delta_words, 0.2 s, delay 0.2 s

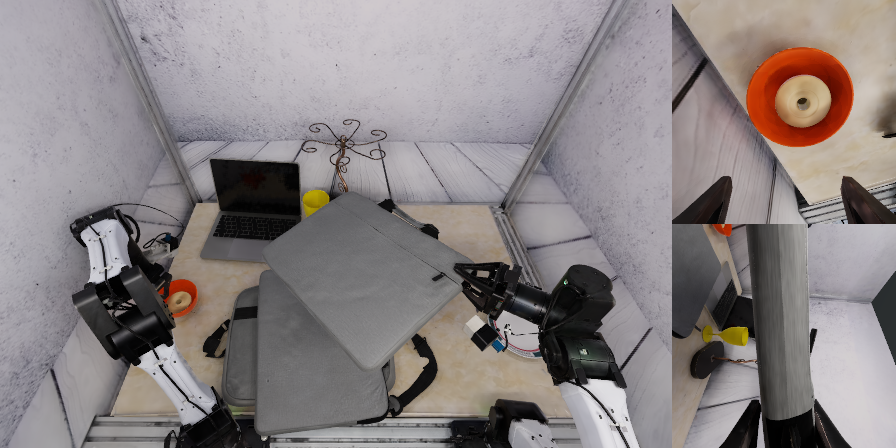R 238 526 341, -85 6 53, -8 -100 -1, 32. L -463 737 433, 0 100 -1, 90 0 -43, 75. Camera 876, 1 75 66, 100 -1 0

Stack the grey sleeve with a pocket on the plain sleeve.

R left 44 down 19 away 5 tipnear 5 ccw 6 close 32 L right 0 tipaway 0 open 1
